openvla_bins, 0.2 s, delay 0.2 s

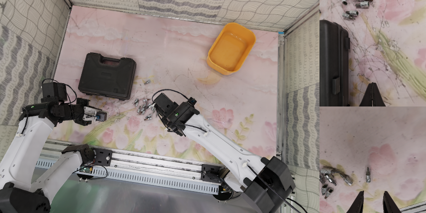R 63 73 676, 1 18 98, 78 62 -12, 27. L -268 18 680, 45 -2 89, -15 98 10, 3. Camera 738, 0 -17 -99

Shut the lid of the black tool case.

128 128 128 128 128 128 76 131 110 134 128 128 128 3
